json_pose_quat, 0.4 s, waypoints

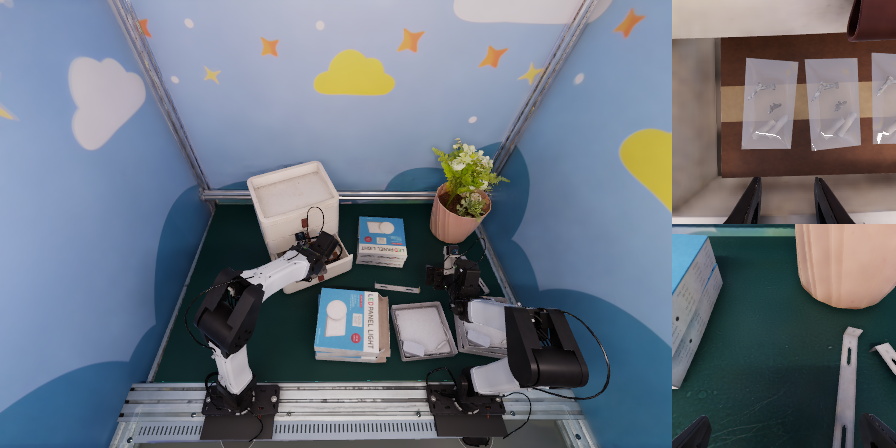R 376 -319 79, 84 -4 -53, -3 -100 4, 93. L 369 148 86, 49 19 -85, 35 -94 -1, 35. Camera -127 59 897, 65 -1 -76, 0 -100 1
{"right": {"position": [0.376, -0.319, 0.079], "rotation": [0.022, 0.876, -0.004, 0.483], "gripper": 0.093}, "left": {"position": [0.369, 0.148, 0.086], "rotation": [0.052, -0.947, -0.171, -0.267], "gripper": 0.035}}

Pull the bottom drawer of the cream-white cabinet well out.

{"left": {"position": [0.362, 0.145, 0.081], "rotation": [0.053, -0.952, -0.166, -0.250], "gripper": 0.036}}
